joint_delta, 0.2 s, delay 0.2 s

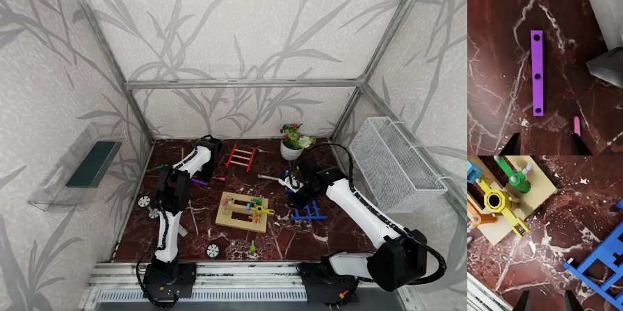R joints 18 77 64 -66 -13 -18, 232 -185 154, 11 27 -95, 62 -77 -15, 28. L joints -20 126 104 -66 -13 -92, 420 196 63, 10 20 -98, 95 -31 3, 41. Camera -119 46 888, 64 1 -77, 0 -100 -1

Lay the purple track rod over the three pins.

R342344393558393742499 L499503504477483496501
